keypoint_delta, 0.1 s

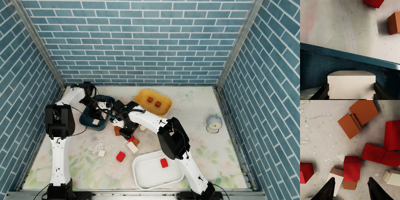R -113 837 449, -11 99 4, 45 1 89, 53. L -290 864 599, 41 91 -1, -2 -1 -100, 62. Camera 901, 0 77 64, 100 -1 0

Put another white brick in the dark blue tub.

R502497499498500496502500504 L498506502498501513498502483
